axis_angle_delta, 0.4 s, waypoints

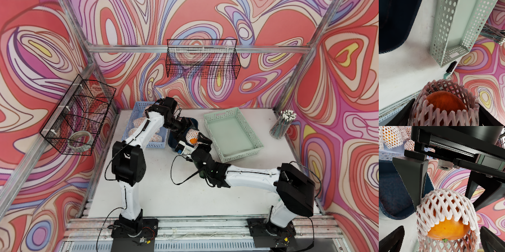R 329 29 204, 96 18 -23, 28 -44 85, 91. L 372 44 201, -4 -75 -65, 40 -61 68, 69. Camera -130 63 885, 63 0 -77, -1 -100 0

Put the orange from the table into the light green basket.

right position: 1.4 0.7 0.2; rotation: 0.68 -0.25 0.69 2.2
left position: 0.0 0.0 0.0; rotation: 0.40 0.59 -0.70 0.2; gripper: 6.0
